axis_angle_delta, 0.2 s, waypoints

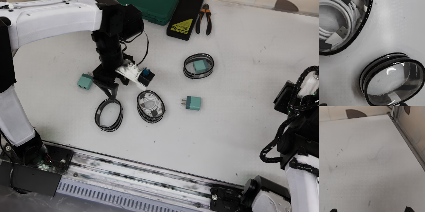R 297 -370 145, 88 -20 -42, -22 -97 0, 59. L 223 111 90, -29 -11 -95, -94 24 26, 63. Camera -85 -81 698, 42 10 -90, 22 -98 0

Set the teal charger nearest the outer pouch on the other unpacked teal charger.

right position: 0.0 0.0 0.0; rotation: -0.14 -0.85 -0.51 0.3; gripper: 6.0
left position: 1.1 5.8 0.7; rotation: 0.05 -0.22 0.97 31.1; gripper: 6.2
